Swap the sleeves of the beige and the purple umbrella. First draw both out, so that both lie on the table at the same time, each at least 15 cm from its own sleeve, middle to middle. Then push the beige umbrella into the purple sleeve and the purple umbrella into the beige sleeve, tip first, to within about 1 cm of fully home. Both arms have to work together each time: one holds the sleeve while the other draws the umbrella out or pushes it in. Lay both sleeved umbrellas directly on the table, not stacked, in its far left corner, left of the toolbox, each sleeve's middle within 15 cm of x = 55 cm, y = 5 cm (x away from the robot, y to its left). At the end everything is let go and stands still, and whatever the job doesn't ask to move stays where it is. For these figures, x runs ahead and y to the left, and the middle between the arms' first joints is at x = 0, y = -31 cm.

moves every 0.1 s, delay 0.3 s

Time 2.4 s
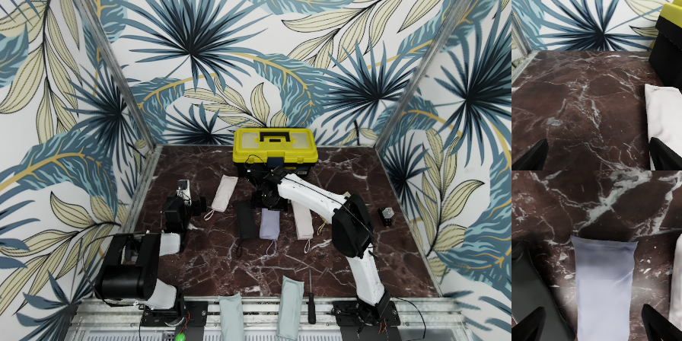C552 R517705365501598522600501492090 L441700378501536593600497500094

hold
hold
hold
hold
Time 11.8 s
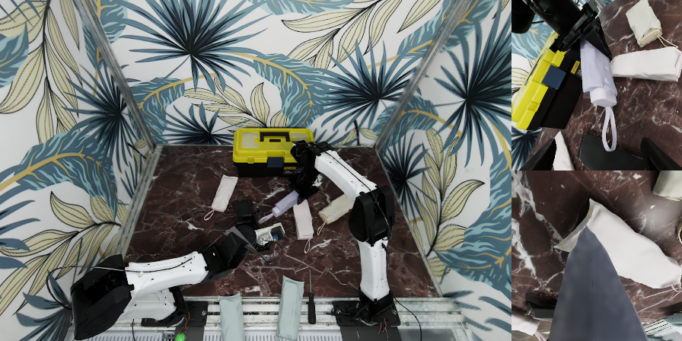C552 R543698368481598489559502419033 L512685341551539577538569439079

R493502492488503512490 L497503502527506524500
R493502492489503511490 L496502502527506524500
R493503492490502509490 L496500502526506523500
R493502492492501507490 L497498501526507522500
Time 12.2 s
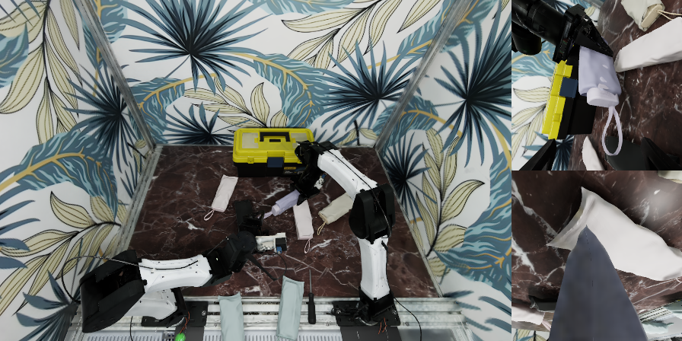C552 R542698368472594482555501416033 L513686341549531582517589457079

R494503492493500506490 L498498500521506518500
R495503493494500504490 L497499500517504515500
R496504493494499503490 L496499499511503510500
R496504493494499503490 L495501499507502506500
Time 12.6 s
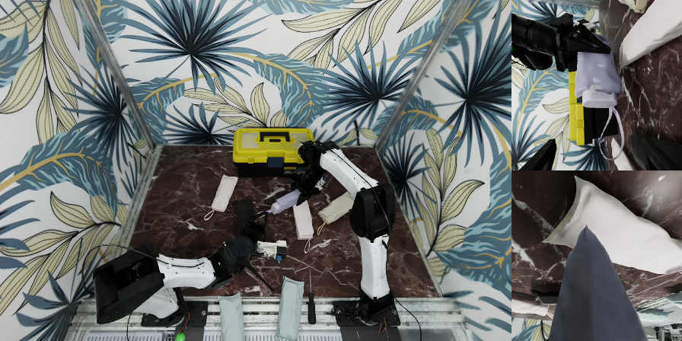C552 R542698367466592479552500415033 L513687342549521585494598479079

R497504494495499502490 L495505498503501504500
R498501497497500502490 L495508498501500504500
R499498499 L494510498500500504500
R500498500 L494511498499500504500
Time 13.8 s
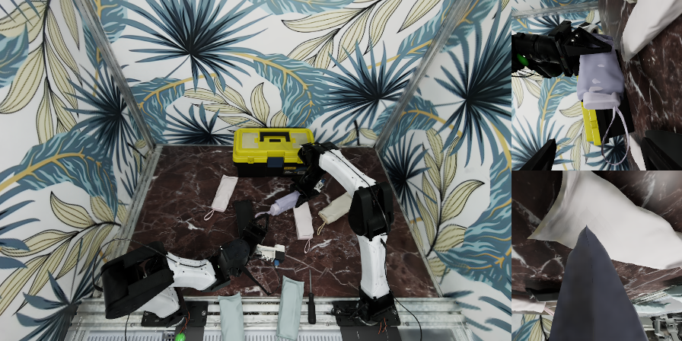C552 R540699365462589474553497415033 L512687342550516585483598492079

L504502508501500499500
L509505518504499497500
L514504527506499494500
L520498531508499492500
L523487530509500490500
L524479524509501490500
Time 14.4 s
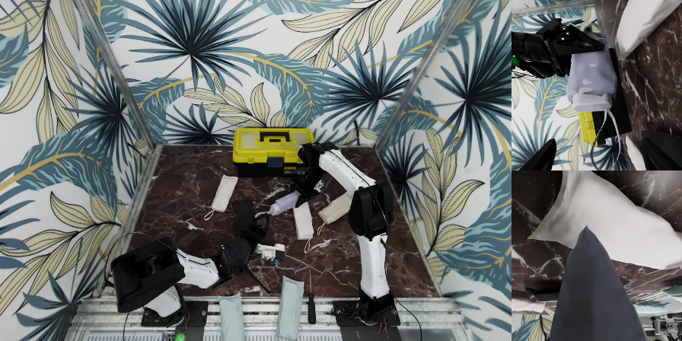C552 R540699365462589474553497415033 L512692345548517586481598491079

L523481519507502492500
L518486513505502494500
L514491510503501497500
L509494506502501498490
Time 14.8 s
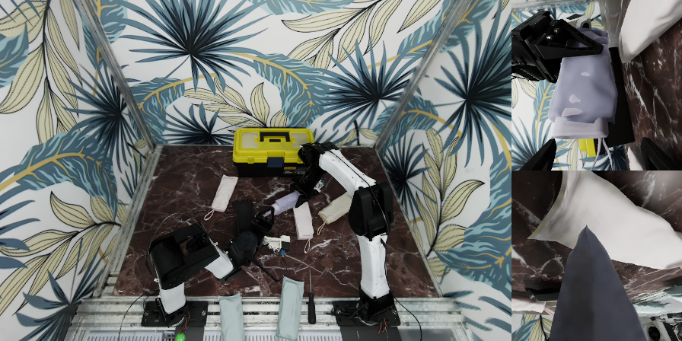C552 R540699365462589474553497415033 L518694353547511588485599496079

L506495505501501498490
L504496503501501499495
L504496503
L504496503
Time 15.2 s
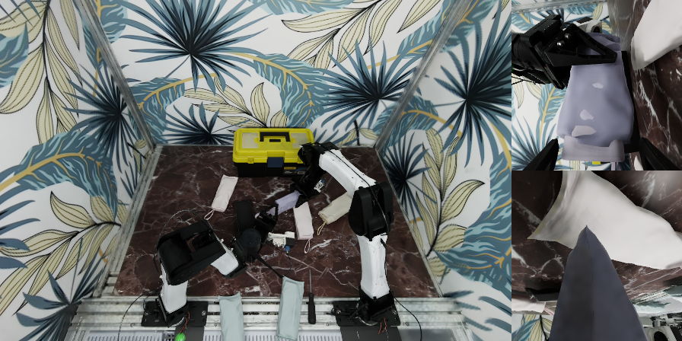C552 R540699365462589474553497415033 L521692356548507587488599498072

L504496503
L503497503500500499491
L502498502500500499491
L501500501500500500494
hold
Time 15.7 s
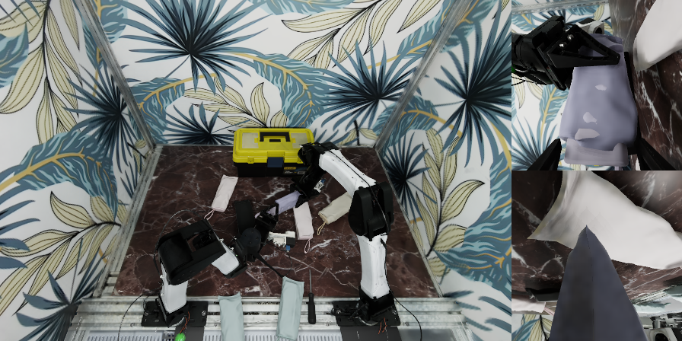C552 R540699365462589474553497415033 L522691356549506587489599499068

hold
hold
L500501500500500500460
L500501500500500500460
L500500500500500500460
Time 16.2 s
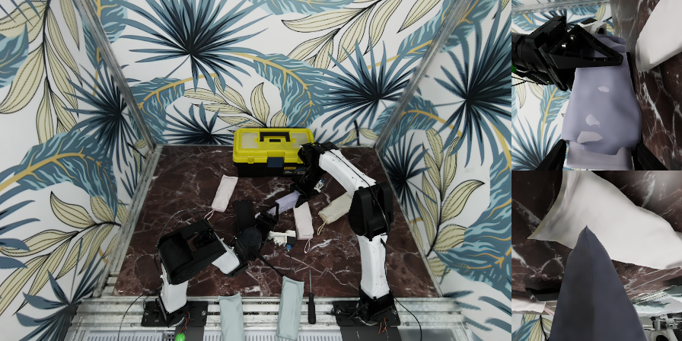C552 R540699365462589474553497415033 L523691356549506587490599499061

L500500500500500500460
L500500500500500500460
hold
hold
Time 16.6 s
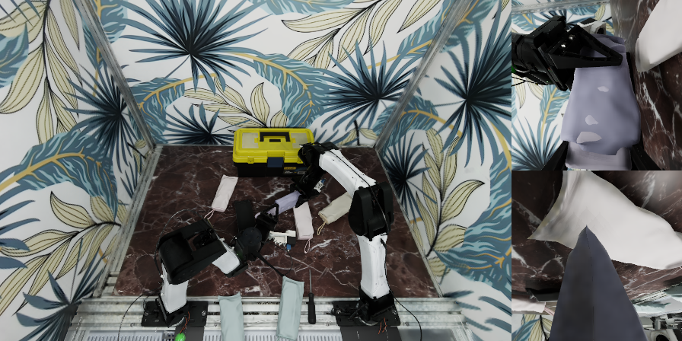C552 R540699366462589474553497415033 L523691356549506587489599499052

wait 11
R500500500500500500540
R500500500500500500540
R500500500500500500540
R500500499500500500526 L499496500
R500500499500500500520 L499491501502499497490
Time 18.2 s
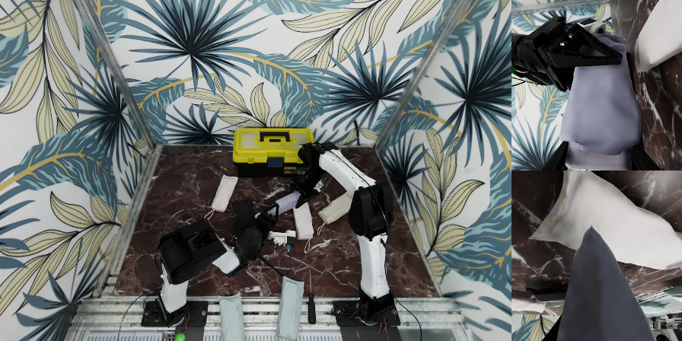C552 R540699366462589474553497415038 L523691356549506587489599499052

R500500499500500500510 L499490501502499497490
L499490500502500497490
L499490500502500497490
L499490500502500497490
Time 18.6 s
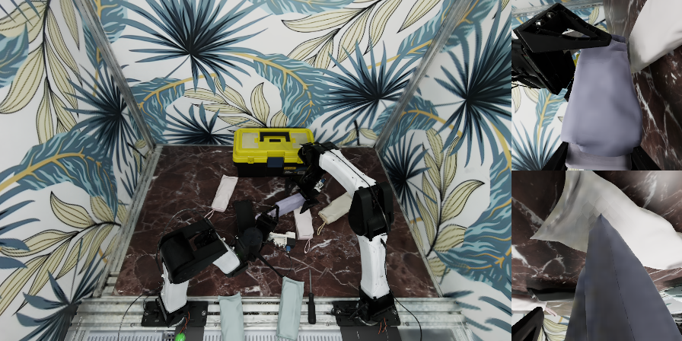C552 R540699366462589474553498415093 L523693356549509587486599497052

R500499499500499499500 L500491500502500497490
R500498499501499498500 L499492500501500497490
R501492500505498495500 L499494500500499497490
R502486501508497492500 L499495500498499497490
R502480502511495489500 L500499499493498493490
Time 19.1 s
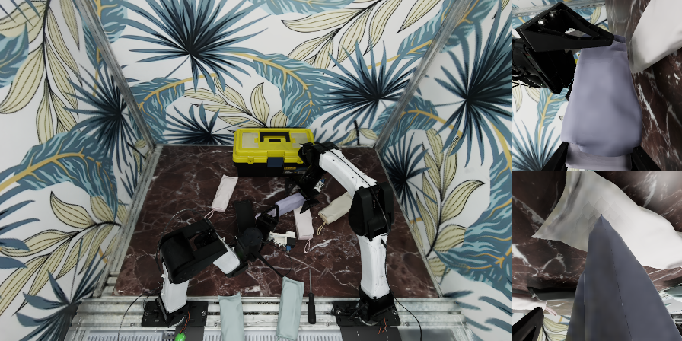C552 R540699366462589475553498415094 L523693356549508587487599498052

R502477502512495487500 L500503498487498489490
R505479502512495486500 L501509497481497486490
R507483502512496485500 L501513496476496484490
R509488502512497485500 L502515496473496482490
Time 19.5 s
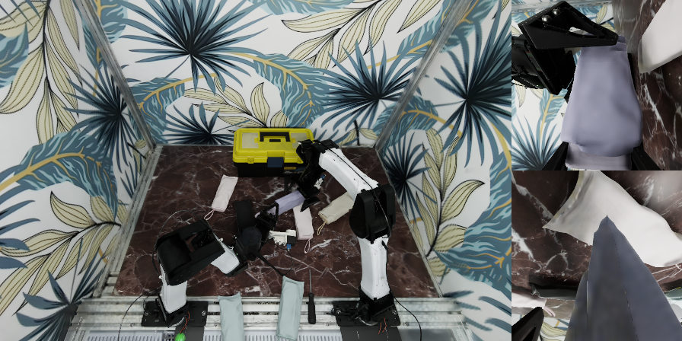C552 R540694366467592480556502417094 L522690356549506587493600497052

R508491504512497485500 L504516495472496481490
R508492505512497486500 L505516494472496481490
R507493506512497486500 L506518494471496481490
R507493507513497486500 L506518493471497481490
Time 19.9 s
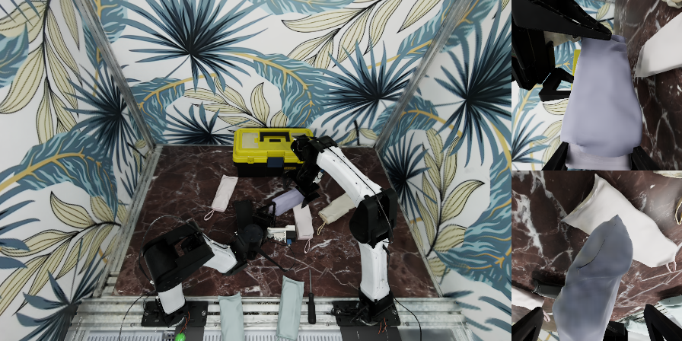C552 R540688366479597490561506421094 L521690356547514587511597479052

R506492508513497487500 L506517492471497481490
R506493508512497489500 L506516492471497481490
R506496509511498490500 L505515492471497481490
R505499509508500492500 L505514492471497481490
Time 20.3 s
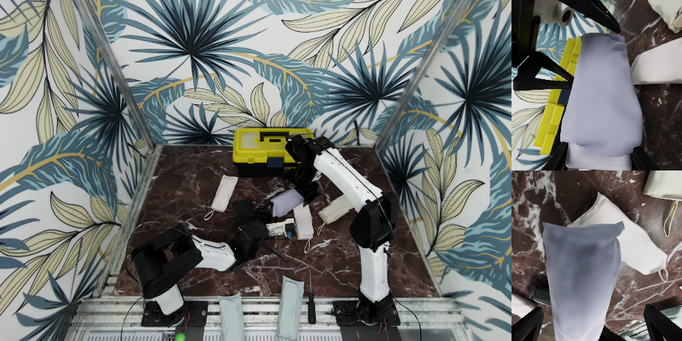C552 R540686366489599498565506424094 L521691356546523586529587461052

R504502508506500494500 L504514493471497481490
R503504507504501496500 L503513494471497481490
R503504507503501497500 L504513493471497480490
R502503506503501497500 L505511492472497480490
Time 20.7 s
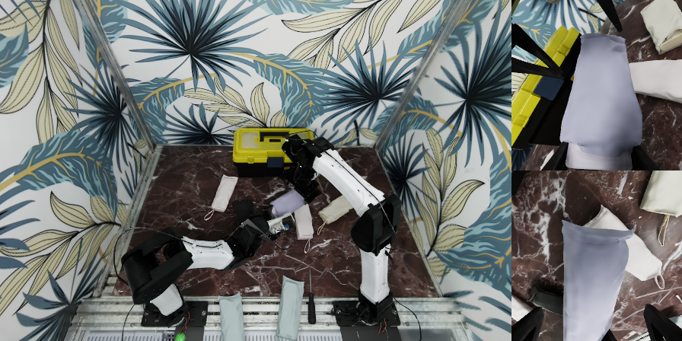C552 R541683366497600507568507427094 L522693353550535579549565441052

R502503505503501497500 L506510492472497480490
R502503505502500498500 L506509492473497481490
R501503503 L506507493473497481490
R500502502 L505505493478498484490
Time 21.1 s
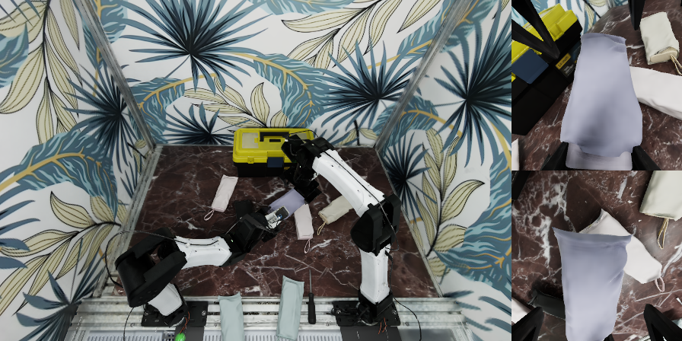C552 R541683367498600509568507427094 L522696353554543572562537431052

L506504494482499488490
L506502494488500493490
L505502495492501496490
L504501497495501499490
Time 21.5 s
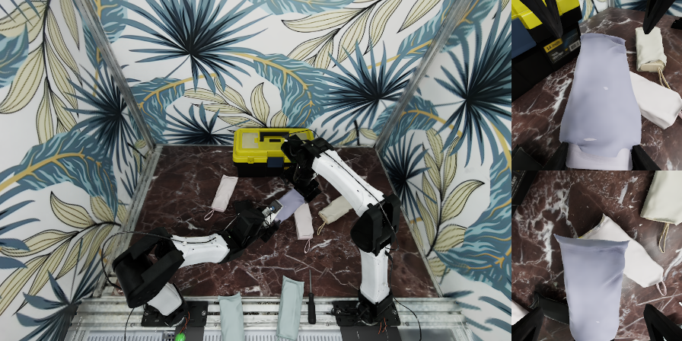C552 R542684368500599510568508427094 L522697352560547565569510429052

L503500498496501500490
L503500499497501500490
L503499499
L502499500
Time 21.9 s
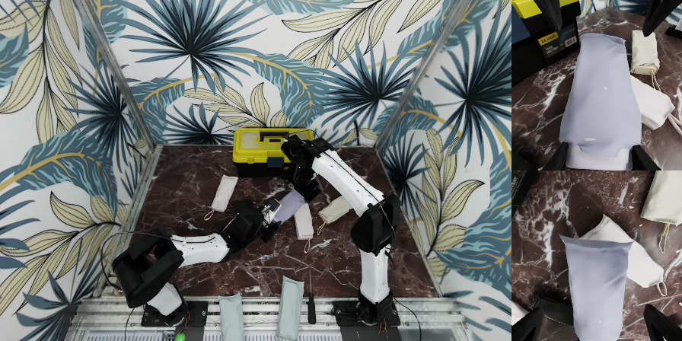C552 R542684368500599511568508427094 L523698350562548562570501429052

hold
hold
hold
hold
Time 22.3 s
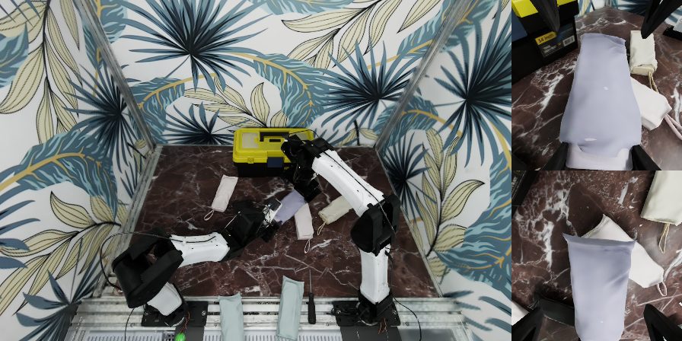C552 R542684368500599511568508427094 L523698350562549561570500428052

hold
hold
hold
R501507500498500498500
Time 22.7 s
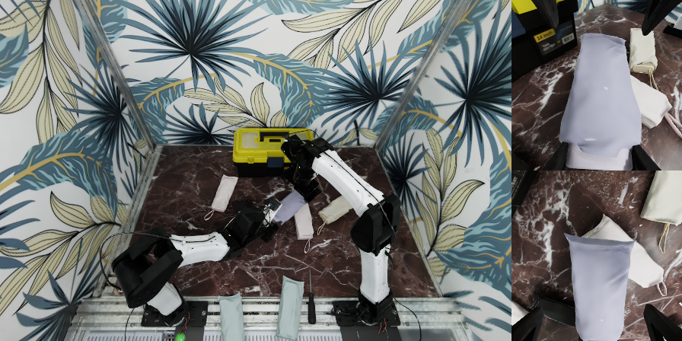C552 R542684368500599511568508427094 L523698350562550560570500428052

R501512500497500497500
R503525501494500495495
R505536502492500492495
R505540502493500493500
R504538502496500495500
R502525503499500497495
R500515506502500499495
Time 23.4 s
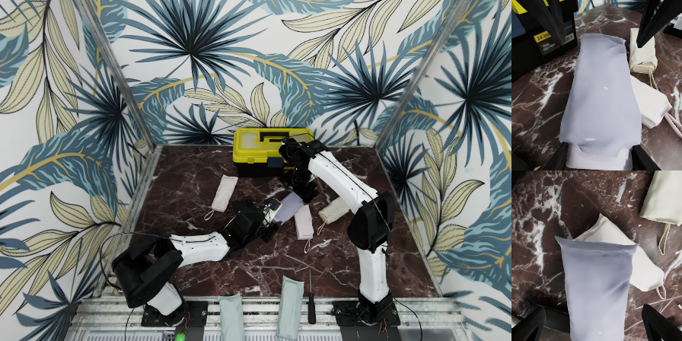C552 R542690368503600505568501427090 L523698350562550560570500428052

R499507508503500499487
R501506505502501499489
R501503504502501499493
R502503504
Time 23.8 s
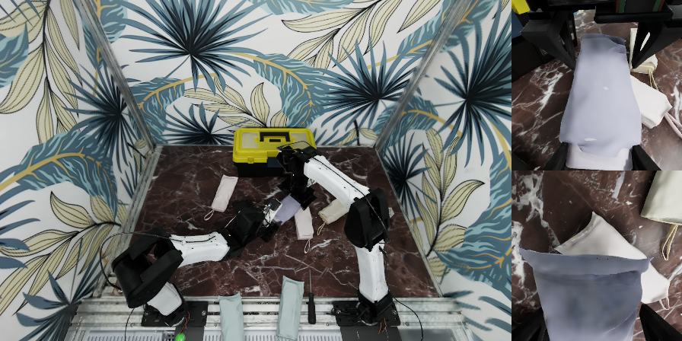C552 R542698367506600501569497427084 L523698350562550560570500428052

R502501503
R502501503
R502500502501501499492
R501501502500500499492
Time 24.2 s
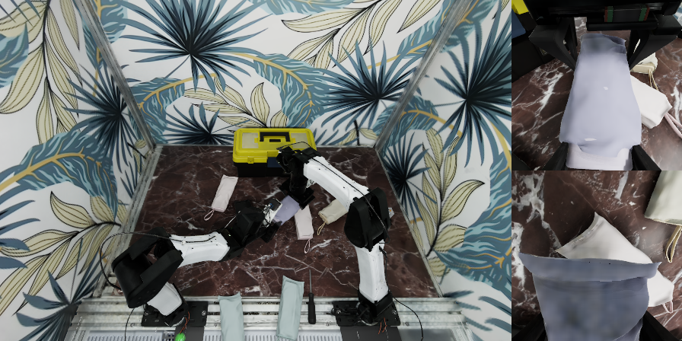C552 R542699368506600502569498427075 L523698350562550560570500428052

hold
hold
hold
hold
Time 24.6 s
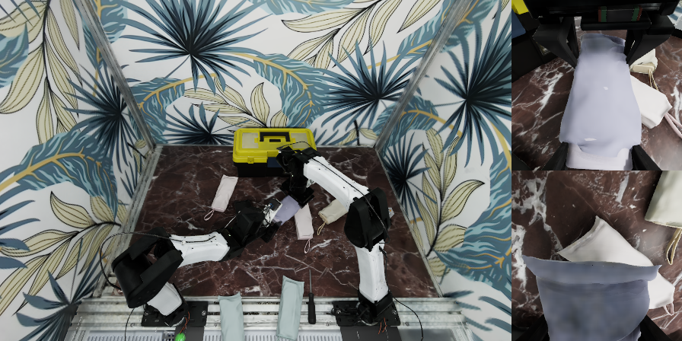C552 R542699368506600503569498427068 L523698350562550560570500428052

R500500500500500500493
R500498500500500500493
R500498500500500500495
R500498500
hold
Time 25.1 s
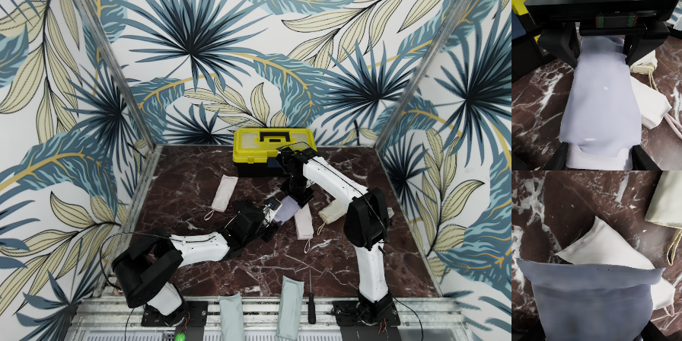C552 R543700368507600503569497427064 L523698350562550560570500428052

hold
R501500499500500500460
R500500499500500500460
R500500500500500500460
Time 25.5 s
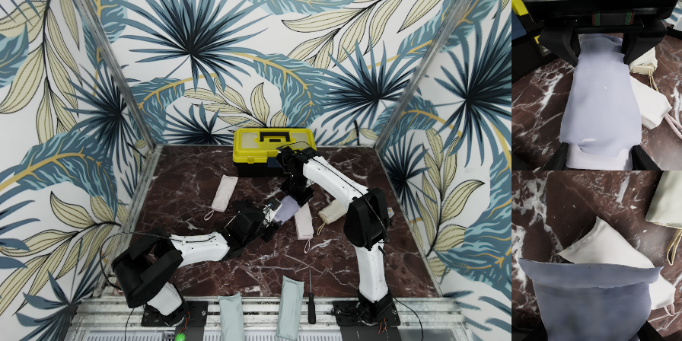C552 R542699368507600503569497427061 L523698350562550560570500428052

R500500500500500500460
R500499500500500500460
R500500500500500500460
hold
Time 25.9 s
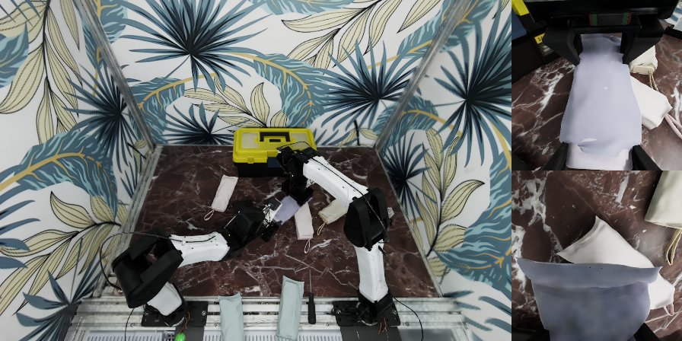C552 R543699368507600503569497427056 L523698350562550560570500428052

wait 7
L498500497
L496500495
L488500488
L480500482
L471501473
L466501469
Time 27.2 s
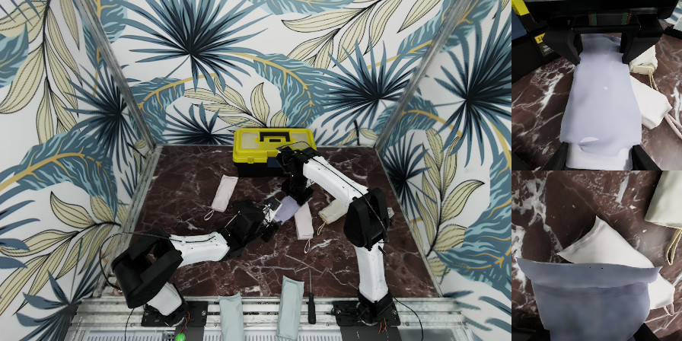C552 R542699368507600503569497427055 L523698350562550560570500428052

L464501466
R502501501 L462501466
R503501501 L462502467
R503501501 L463502467
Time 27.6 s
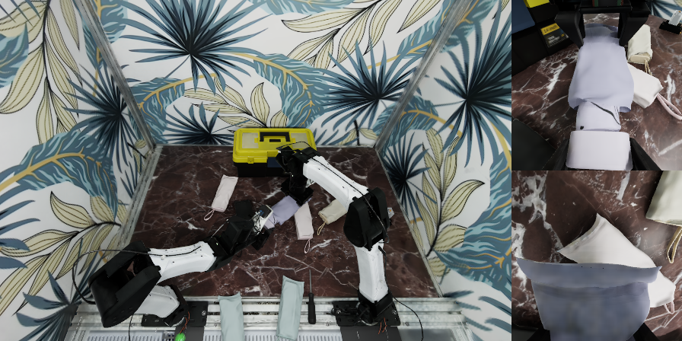C552 R542699368506600502569498427055 L514697342562550560569499428052

R501501500 L461502476500498501490
R499502498500499500490 L457508484498496503490
R491505494500493501490 L448523502493492508490
R484508491500488502490 L442533516490489511490
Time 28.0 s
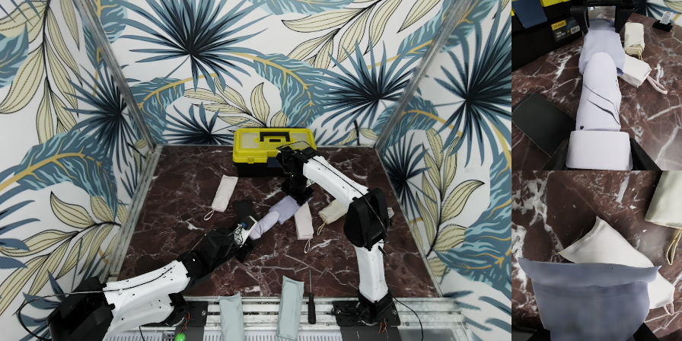C552 R543699368507600503569497427055 L502693332565545562569499428052

R475509488501481502490 L441534526489489511490
R467508486502476503490 L446530527489492508490
R464508486502473504490 L452524529490494506490
R465507487503472505490 L457516531492496503490
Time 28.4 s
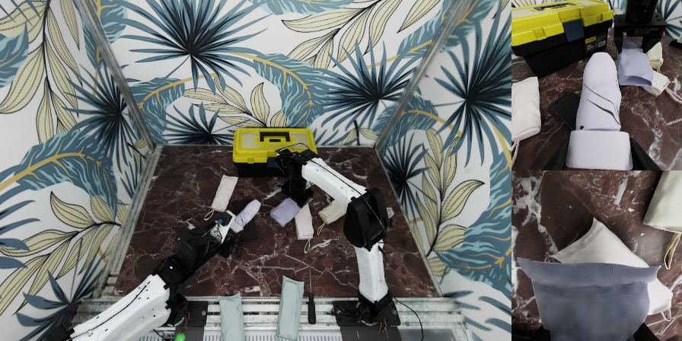C552 R543701368510599503571495429055 L488687336558539571577499437052

R468509489503473505490 L461509535495497501490
R469510489503474505490 L461504539498496500490
R474515493503480505490 L462500543501496500490
R479521497503485505490 L461500545502495500490
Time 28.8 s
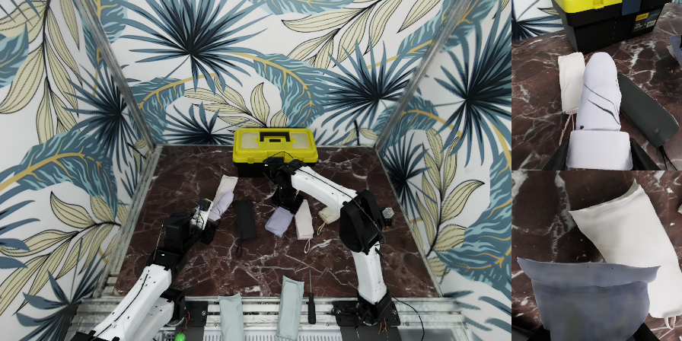C552 R534707362510599505587494451055 L465695350539551577589499455052

R485523500503491505490 L460502546502494500490
R488523502502495505490 L460505546502493500490
R489518503502497505490 L459508546501492499490
R489514503501498505490 L459510547500492499490
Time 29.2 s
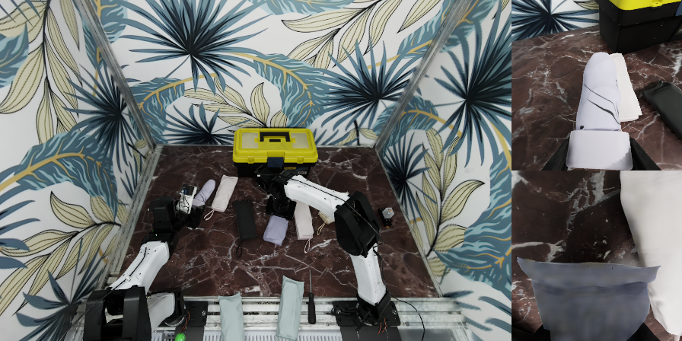C552 R529713358508599507595494468055 L449695364529553580594499467052

R490509501501498504490 L458513547500491499490
R491506500500498504490 L457515547500490499490
R493504499499498503535 L456518547499489499490
R493504498499498503535 L454522547498487499490
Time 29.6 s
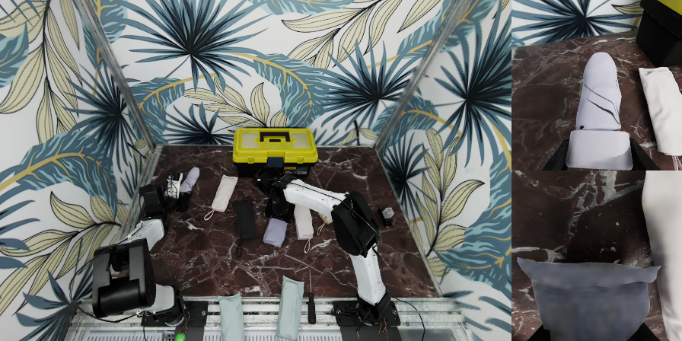C552 R528718359507599510595496470055 L433697380519552583598500478052

R493498498499499503530 L453525547497486499490
R493493498499499503500 L454528545497486498490
R495477497 L463536534497488498490
R495461498 L471544524496490498490
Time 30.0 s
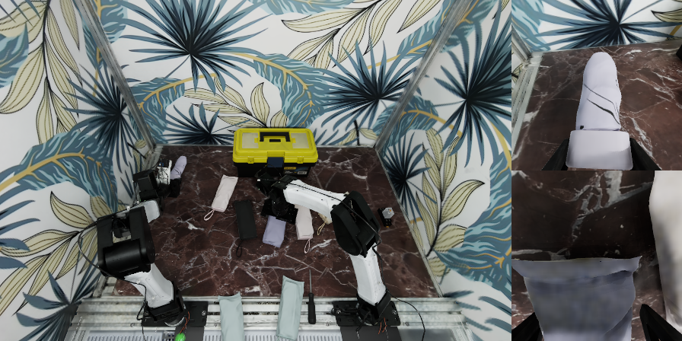C552 R527718360506599510596497471087 L419699397508551586599501490052

R506451501500503502500 L484550510496494498490
R518447502500506502500 L493552503496496498490
R541455502501512501500 L497544499497498498490
R558460508502517500500 L499535498498499498490
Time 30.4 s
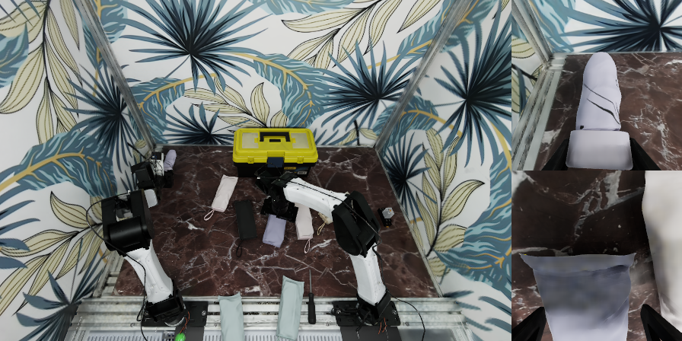C552 R527714360506599510596497471088 L407706409498550586600501501052

R568467511504521500500 L500527496
R570474510504522499500 L501524495498499498490
R568480508504522499500 L501523494497499498527
R566481509504522499500 L502524492496499497527
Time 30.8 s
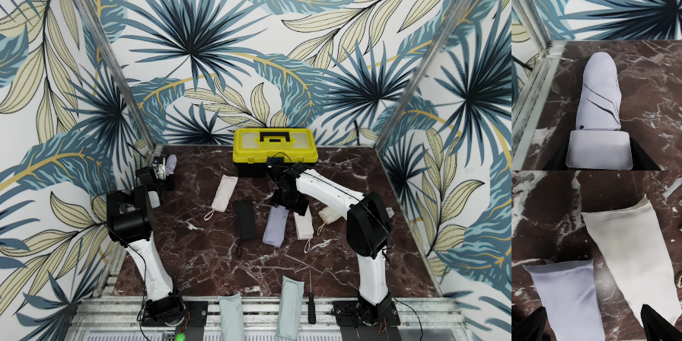C552 R536705362507599510593497463088 L406714411497551586600501503052

R565482511505522500500 L502519491494499497524
R565483512506521500500 L503518488491499496500
R565486511506521499500 L504504486490499495500
R563487512507521499500 L504488486490499496500
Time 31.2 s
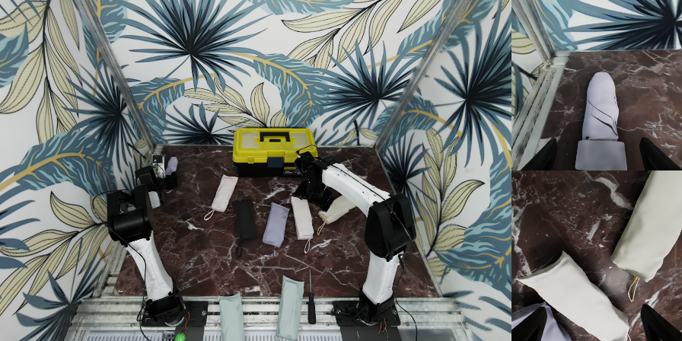C552 R562700367514598510579495440088 L405711413496546589600503503078

R554494513506518501500 L503483487491500496500
R545500512506515502500 L503490488490500496500
R527505509505509503500 L504514486488500495500
R512508507503504503500 L505534483485500494500
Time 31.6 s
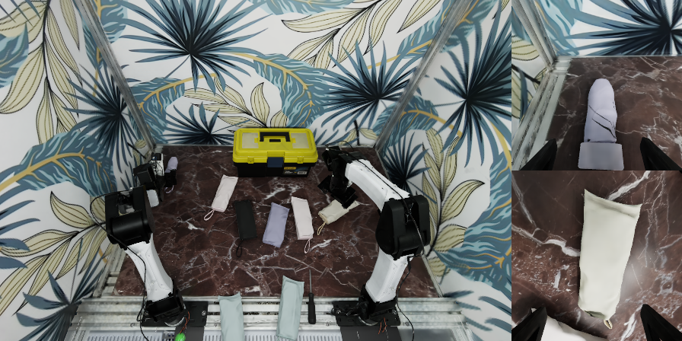C552 R585699371519598508563494423088 L405704413496545589600503503078

R501505506503501503500 L505541483485500494500
R497502506502500503500 L505538484486500494500
R497502504501500503500 L505536485487500495500
R497502503501500503500 L505536485487500495500
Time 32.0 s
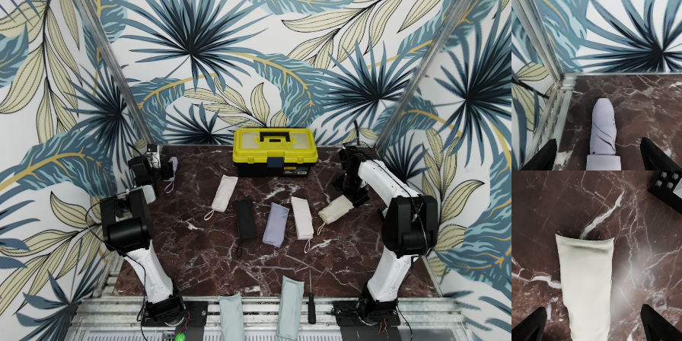C552 R595701372520598508554496416088 L405695414495542591600504504078

R497501503501499503500 L504533486488500495500
R497501502501500503500 L504529488490500496500
R497501502501500503500 L503524490492500497500
R497501501 L503518494495500498500
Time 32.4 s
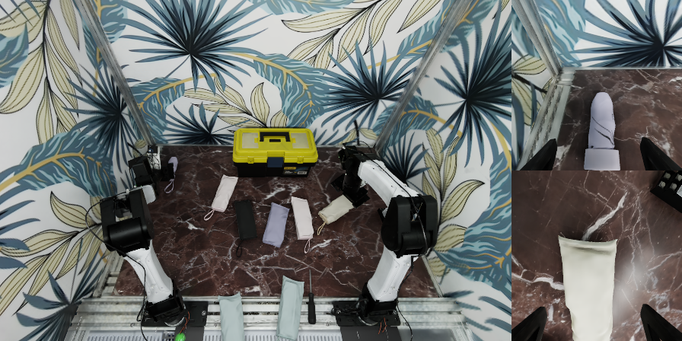C552 R595701373520597509554497416088 L405698412496546589600503503078

R497501500 L502511498497500498500
R498501499 L501506500
L501502501
L500498502
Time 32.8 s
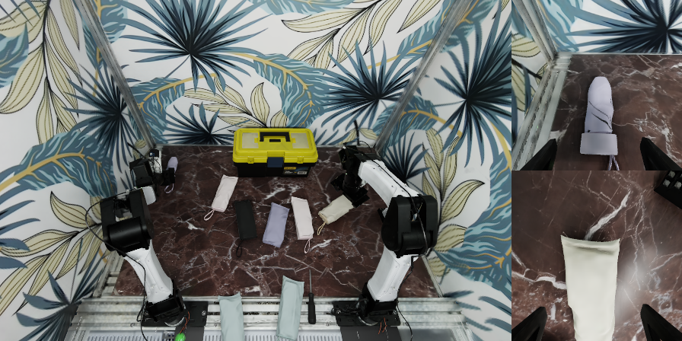C552 R595701373519598510554498416088 L406703409497552585600500504078

L500497502
L500497502
L500497502
L500497502
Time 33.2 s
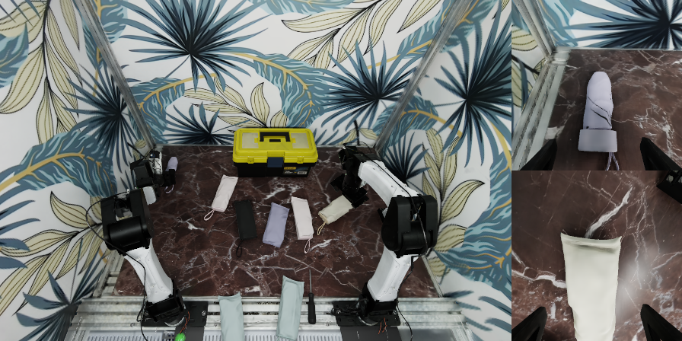C552 R594702373518598510554499416088 L406705409497554584600499504078

L500497502
L500497502
L500498502
L500498502
R502504502499500501500 L500498502
R502510503498500503500 L500497502
R505525505497499505500 L500497502
R506540507495499507500 L500497502
R504548506494498507500 L500497502
R501547506495498507500 L499497501
R498533506498498505500 L499497501
R497522506500498503500 L499498501
